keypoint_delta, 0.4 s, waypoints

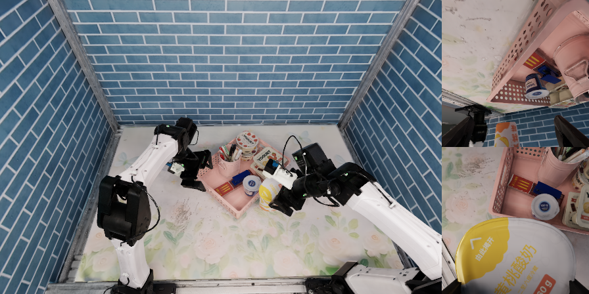R 188 656 358, -42 86 29, 54 -2 84, 85. L -44 712 451, 49 87 -4, 26 -10 96, 89. Camera 874, 1 77 64, 100 -1 0

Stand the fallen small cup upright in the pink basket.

R406512564511502501494505483 L421471474512495498498499493
